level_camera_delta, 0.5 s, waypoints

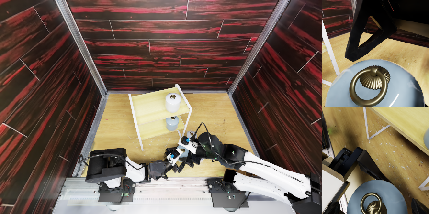R 116 685 248, -68 67 29, 39 1 92, 86. L 113 729 249, 80 12 59, 59 1 -81, 75. Camera 876, 0 78 62, 100 0 0

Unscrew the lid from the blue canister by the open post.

R498500502502502503501 L500500500501501500483
